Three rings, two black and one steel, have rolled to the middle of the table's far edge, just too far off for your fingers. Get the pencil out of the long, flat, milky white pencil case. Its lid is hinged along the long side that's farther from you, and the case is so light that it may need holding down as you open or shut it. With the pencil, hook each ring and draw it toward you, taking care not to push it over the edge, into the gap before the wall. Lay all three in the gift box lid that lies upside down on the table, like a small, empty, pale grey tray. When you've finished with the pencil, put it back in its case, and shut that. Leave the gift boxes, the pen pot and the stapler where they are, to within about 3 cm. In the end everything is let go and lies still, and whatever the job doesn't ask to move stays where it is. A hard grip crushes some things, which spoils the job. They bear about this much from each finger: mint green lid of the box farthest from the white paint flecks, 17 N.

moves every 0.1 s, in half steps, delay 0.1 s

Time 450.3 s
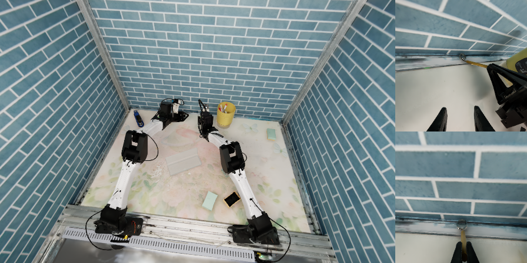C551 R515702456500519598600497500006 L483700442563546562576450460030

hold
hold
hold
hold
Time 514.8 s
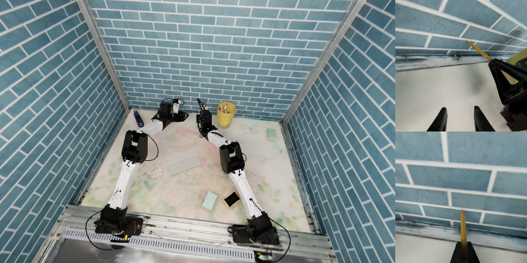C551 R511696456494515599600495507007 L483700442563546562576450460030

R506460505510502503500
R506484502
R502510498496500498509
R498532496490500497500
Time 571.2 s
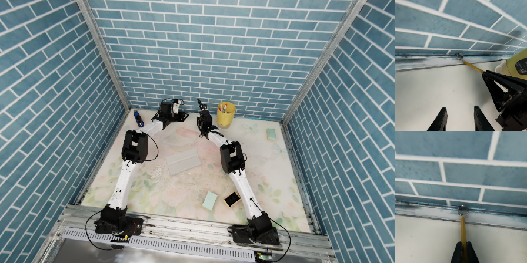C551 R513706454495532595600497506006 L483700442563546562576450460030

R500508500
R500506500
R500506500
R500506500
R500506500
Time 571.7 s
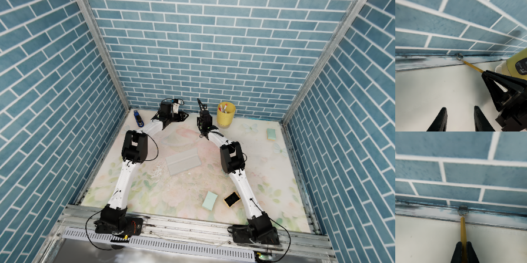C551 R512706454495531595600497506006 L483700442563546562576450460030

R500506500
R502504500
R502504498
R502504498
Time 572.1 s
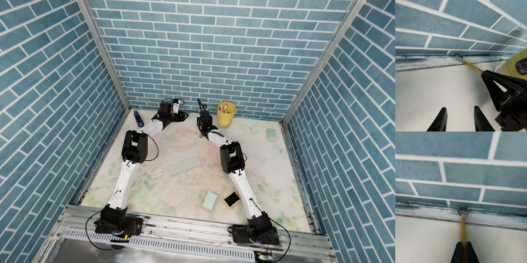C551 R512706454495531595600497506006 L483700442563546562576450460030

R502504498
R502504498
R502504498
R502506498500500500509
R502508498
R502508498
R502508498502502498500
R502508498
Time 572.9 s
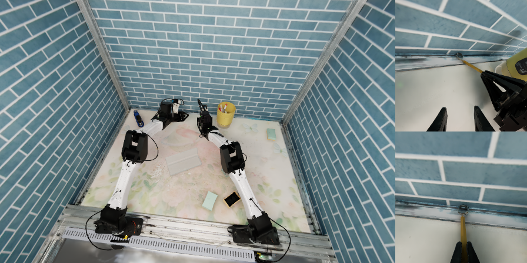C551 R513706454495530595600497506006 L483700442563546562576450460030

R502508498502500498500
R500508498504500500500
R500508496
R502508496504500498500
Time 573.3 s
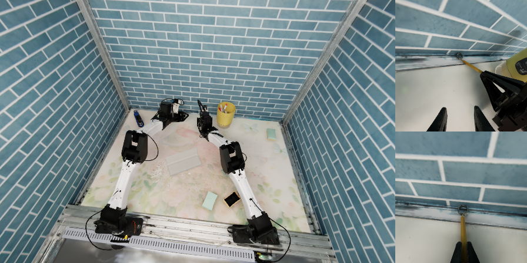C551 R513707454495528596600498506006 L483700442563546562576450460030

R504510496
R504510496502500498500
R504510496502500498500
R504512494
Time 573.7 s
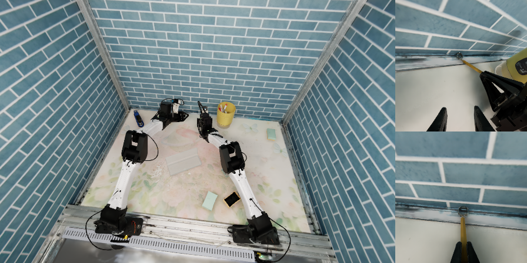C551 R513707454495525597600498505006 L483700442563546562576450460030

R504512494502500496500
R504512494
R504512494500500496500
R501514492500500496500
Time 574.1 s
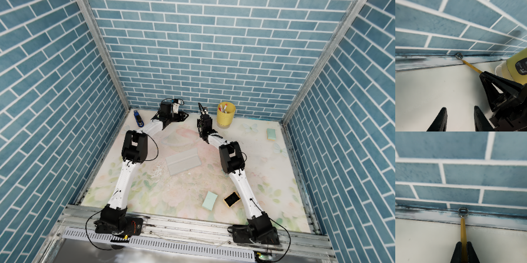C551 R513707454495521598600499506006 L483700442563546562576450460030

R503514492
R503514492498500496500
R503514492498500496500
R503514492496500494500
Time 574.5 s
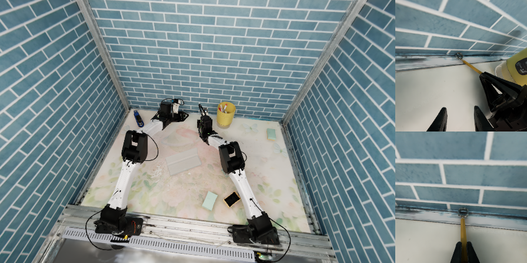C551 R513707453495518598600499506006 L483700442563546562576450460030

R502514494494500495500
R502514494494500495500
R502512494492500495500
R502512494494500495500
R502512494494500495500
R502512494494500495500
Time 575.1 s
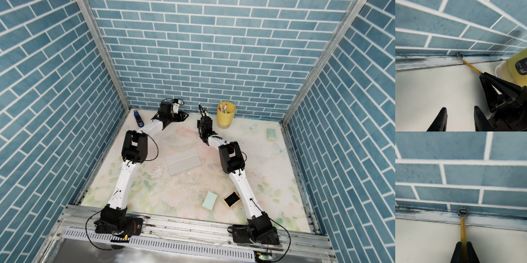C551 R513708453494517598600499506006 L483700442563546562576450460030

R502512494494500496500
R502510496494500496500
R502508498
R502506500
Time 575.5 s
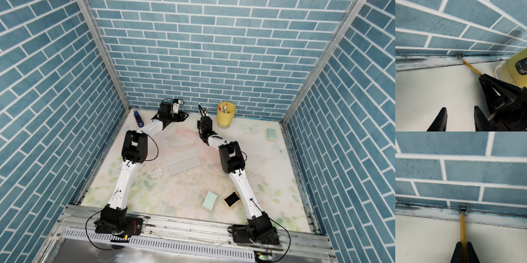C551 R513709453494519598600497507006 L483700442563546562576450460030

hold
hold
hold
hold
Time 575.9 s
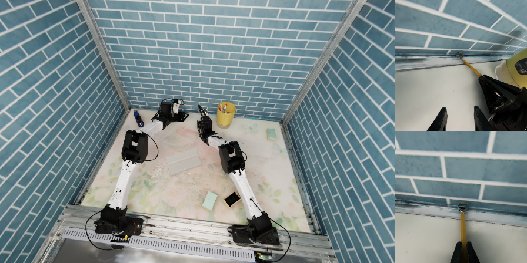C551 R513709452494520598600496507006 L483700442563546562576450460030

R502498502
R502496504
R502494504
R502492506
R503488508
R503486510
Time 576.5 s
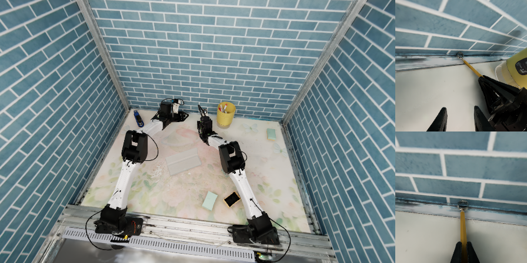C551 R513710452494521597600496507006 L483700442563546562576450460030

R501482512
R501478514504502504500
R501476516506502504500
R501474518510502505500
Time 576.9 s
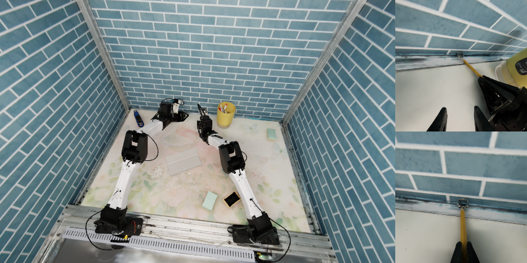C551 R513710452495525597600495507006 L483700442563546562576450460030

R502474520512502505500
R502472522515502507500
R502470524515502507500
R502470526517502507500
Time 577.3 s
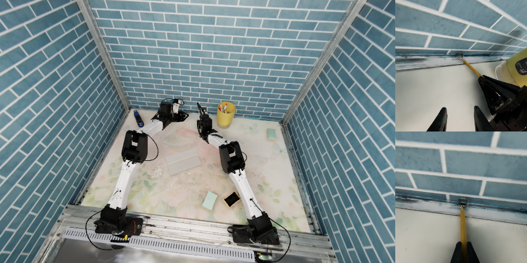C551 R512710452495528596600494507006 L483700442563546562576450460030

R502470526519502509500
R504470528521500508500
R504468528521500510500
R504468528521500510500
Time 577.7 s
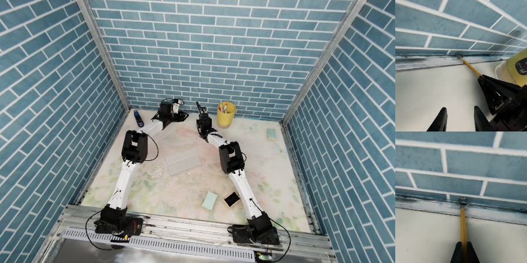C551 R512709453496530595600493507006 L483700442563546562576450460030

R504468528523500510500
R506470528523500510500
R506470528523500510500
R506470528523500510500
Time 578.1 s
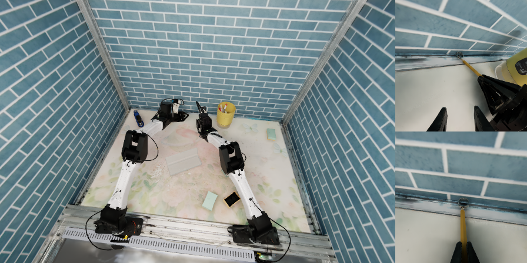C551 R512709453496530595600493507006 L483700442563546562576450460030

R506470528523500510500
R506470528523500510500
R506470528525500510500
R506470528525500510500
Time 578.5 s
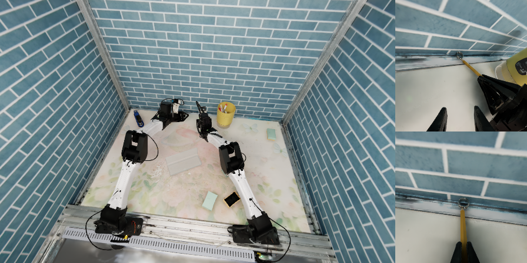C551 R512709453496531595600493507006 L483700442563546562576450460030

R508470527525500510500
R508470527525500510500
R506470526525500510500
R508470527525500510500
R506470526525500510500
R508474521525500510500
R507480517523500510500
R509484513523500510500
R511488509521502510500
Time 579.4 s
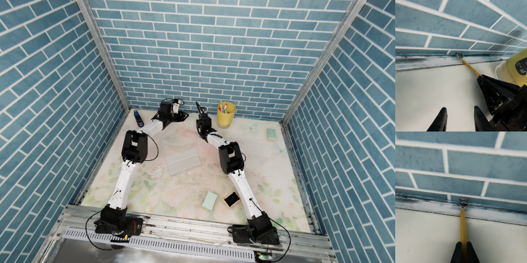C551 R512709453496529596600493506006 L483700442563546562576450460030

R511486509519500511500
R511488507515500509500
R508490505511500507500
R510492503511500507500
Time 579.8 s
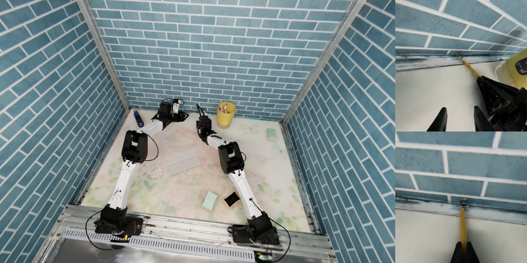C551 R512710452495524597600494506006 L483700442563546562576450460030

R510490505511500507500
R508486505513500507500
R509478509515500507500
R509478509516502505500
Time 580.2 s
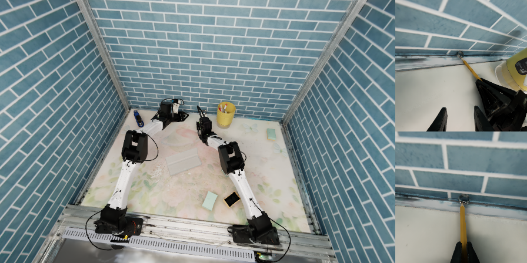C551 R512712451495523597600495507006 L483700442563546562576450460030

R509480509516502505500
R509480509518502505500
R509480509518502505500
R509480509520502504500
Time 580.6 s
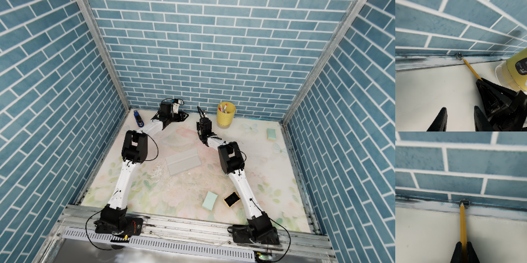C551 R512711451494521598600496507006 L483700442563546562576450460030

R507482509520502504500
R507482509520502502500
R509482509520502502500
R509484509518502503500
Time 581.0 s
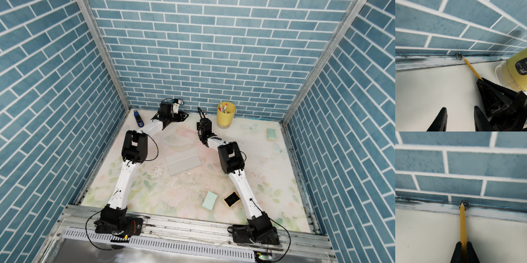C551 R512711451494518598600496507006 L483700442563546562576450460030

R509484509518502505500
R509486509516502505500
R507486509516502505500
R507486507512502503500
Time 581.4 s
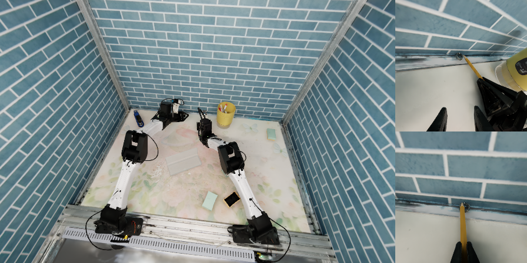C551 R512710452494516599600496507006 L483700442563546562576450460030

R504490506508502503500
R504492504
R502494504
R502494504
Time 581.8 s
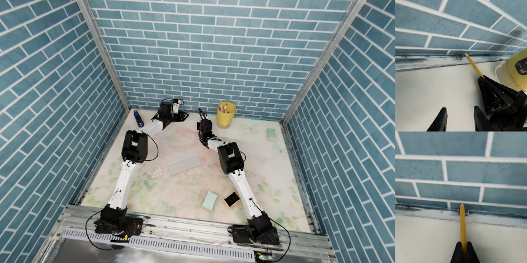C551 R512710452494511599600496506006 L483700442563546562576450460030

R502494502
R502496502
R500496502
R500496502
R500496502
